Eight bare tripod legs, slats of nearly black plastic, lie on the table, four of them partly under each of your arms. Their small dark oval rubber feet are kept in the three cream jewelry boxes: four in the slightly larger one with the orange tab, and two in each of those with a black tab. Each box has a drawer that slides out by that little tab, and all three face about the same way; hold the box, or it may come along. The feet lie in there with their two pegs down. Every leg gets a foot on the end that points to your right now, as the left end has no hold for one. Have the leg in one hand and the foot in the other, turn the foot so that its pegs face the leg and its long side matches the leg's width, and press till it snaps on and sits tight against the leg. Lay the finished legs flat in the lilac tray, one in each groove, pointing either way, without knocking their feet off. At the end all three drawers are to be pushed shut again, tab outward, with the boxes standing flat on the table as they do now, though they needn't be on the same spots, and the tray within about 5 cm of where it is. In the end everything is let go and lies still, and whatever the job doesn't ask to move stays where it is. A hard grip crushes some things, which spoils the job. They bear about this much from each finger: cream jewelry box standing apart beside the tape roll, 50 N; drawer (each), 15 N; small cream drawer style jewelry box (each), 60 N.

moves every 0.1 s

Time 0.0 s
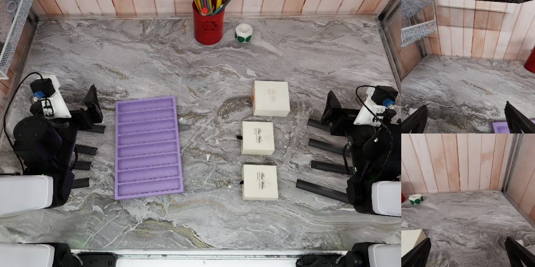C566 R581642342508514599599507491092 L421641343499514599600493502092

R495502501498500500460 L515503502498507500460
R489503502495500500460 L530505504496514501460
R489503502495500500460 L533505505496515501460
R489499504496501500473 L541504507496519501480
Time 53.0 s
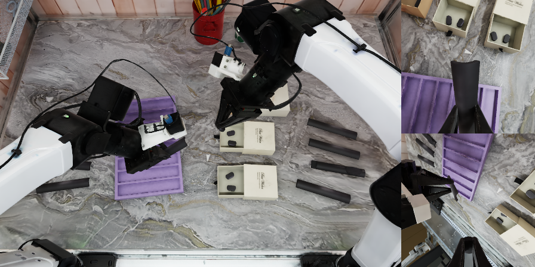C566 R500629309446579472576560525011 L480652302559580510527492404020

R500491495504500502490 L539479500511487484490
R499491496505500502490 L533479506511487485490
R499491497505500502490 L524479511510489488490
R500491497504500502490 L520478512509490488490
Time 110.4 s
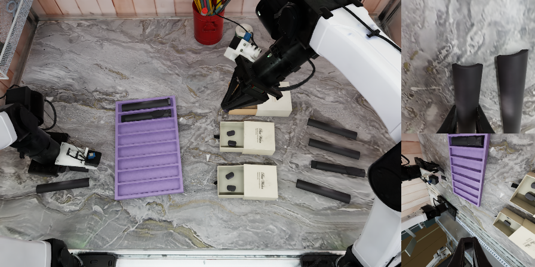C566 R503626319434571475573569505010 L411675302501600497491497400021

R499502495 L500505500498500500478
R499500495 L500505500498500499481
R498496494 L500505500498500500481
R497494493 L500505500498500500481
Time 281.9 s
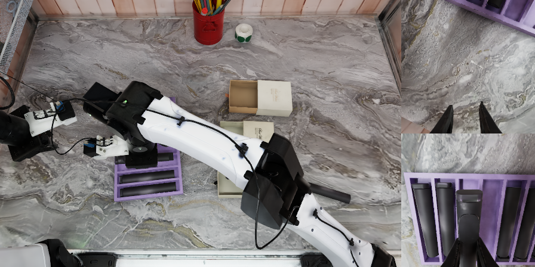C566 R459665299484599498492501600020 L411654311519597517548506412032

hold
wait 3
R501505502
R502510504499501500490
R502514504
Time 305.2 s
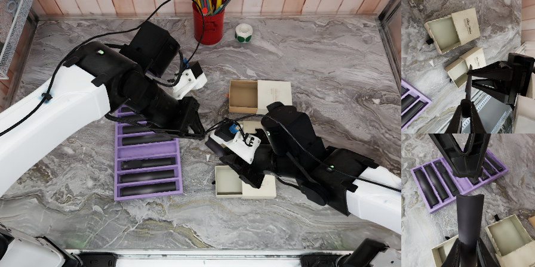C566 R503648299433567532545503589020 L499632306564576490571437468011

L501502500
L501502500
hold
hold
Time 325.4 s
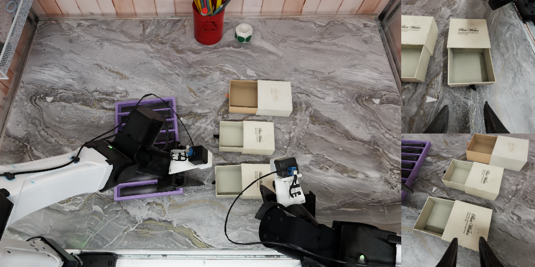C566 R527653288477566572597509523027 L499663293579560492494495400043

R513507502504505495500 L517495498501503494500
R513507502504505494500 L517495498501504494500
R514508502504505494500 L517494498501504494500
R513508503504505494500 L514493498501503495500
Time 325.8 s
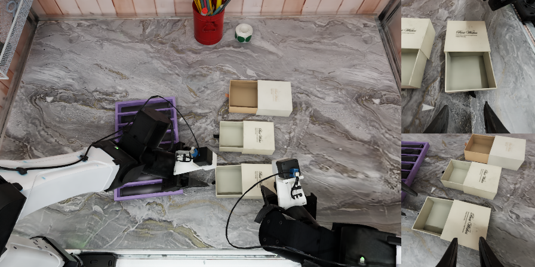C566 R528653288478565572597509522027 L501664293580559491493494400043

R512508503503504494500 L512492498501503495500
R511507503503504494500 L509492498501502495500
R511507503503503494500 L509493499501502495500
R510506503503503494500 L508493498501502495500
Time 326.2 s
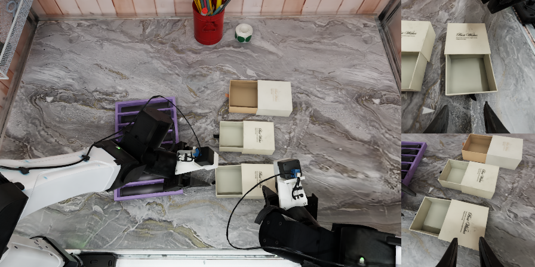C566 R529654288480565573598508520027 L502663293581559491492495400043

R509505503503503495500 L508494498501502496500
R506503502502502497500 L506495498501502497500
R503502502 L504497498
L502498499
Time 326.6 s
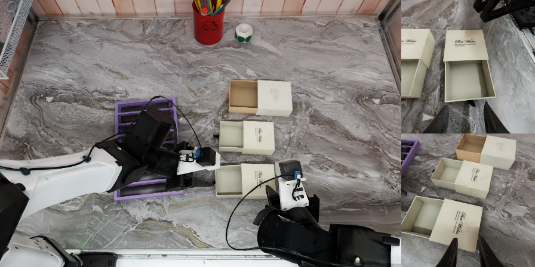C566 R531655289484564575598504518027 L504662292582556490491496401043

hold
hold
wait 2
R496509505500498500500 L497508500500499500500
R493518511500496500500 L495515500
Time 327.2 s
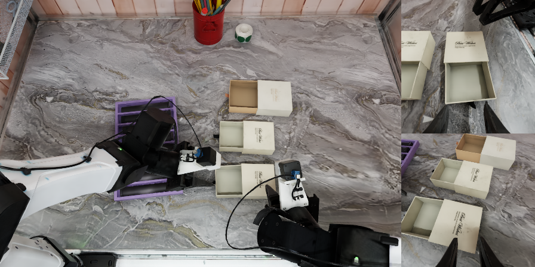C566 R531657289484564575598503518027 L504662292583555490490497401043

R492523510500496500500 L493523499499497500500
R488521507499495502500 L491527497499496501500
R484515503500494505500 L493518498
R485512502500495506500 L496508502
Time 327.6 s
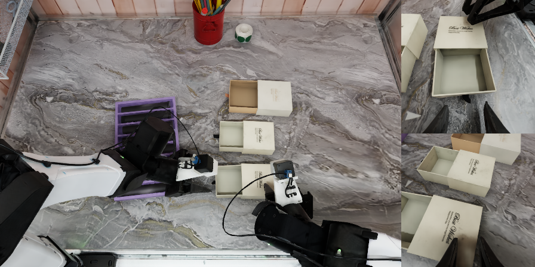C566 R532664292486565575598499519027 L503669290582556489491494401043

R487507500499496505500 L500502504
R491506498498497503500 L500504503
R494505497497497501500 L502506502
R497507496497497500500 L503508502
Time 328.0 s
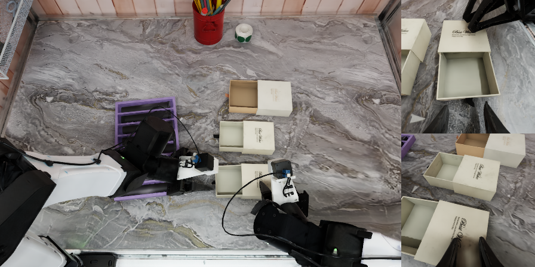C566 R530664293483562577598503519027 L504668291583554491492495400043

R498507495496497499500 L505508502
R498507495496497499500 L506507503501498502500
R498507495496497499500 L508505505501497502500
R498506496497497499500 L510503507502497501500
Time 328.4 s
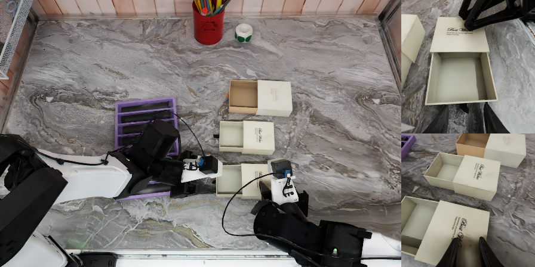C566 R529664293482562577598504520027 L506670290583555489491494401043

R499505496497497499500 L512502507502497501500
R499505496497498499500 L512502507503498501500
R500505497497498499500 L513501508503498501500
R500505497497498499500 L513500508503497500500
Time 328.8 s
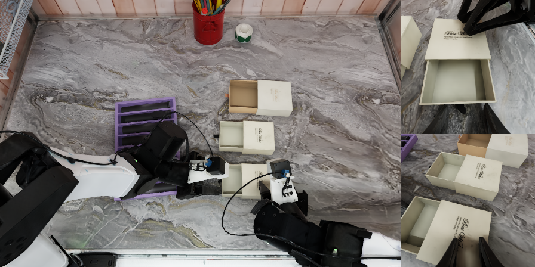C566 R529664293482562576598504521027 L510671290582556489491493401043

R500504497 L514499508503497500500
R501505496 L514499508504497500500
R501505496 L516498509504497500500
R501505496 L516498509504497500500
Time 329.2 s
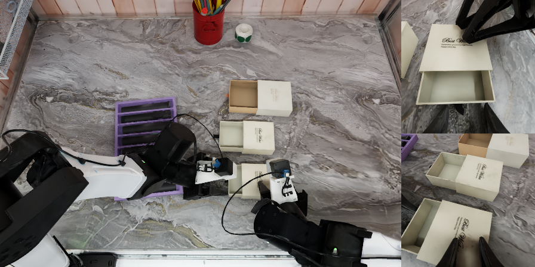C566 R529664293481562576598504521027 L514671289582556488491493401043

R501506496 L516498509504497500500
R501506496 L516498509504497500500
R501506496 L515498509503497500500
R501505496 L513498509503497500500
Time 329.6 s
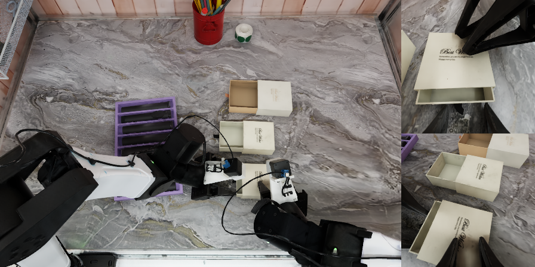C566 R529664293481562576598504521027 L518671289582556488491493401043

R501505496 L511498509503496500500
R501505496 L510499509504496500500
R502505496 L511499509504497500500
R502506496 L512498509504497500500
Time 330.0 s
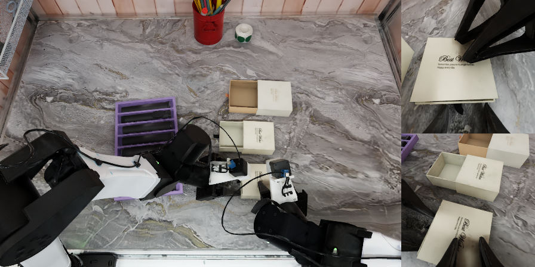C566 R529664293481562576598504521027 L521671289582556489491493401043

R502506496 L509498510504497500500
R502506496 L506498509503497500500
R502506496 L504498508503498500500
R502506496 L504498508504498500500
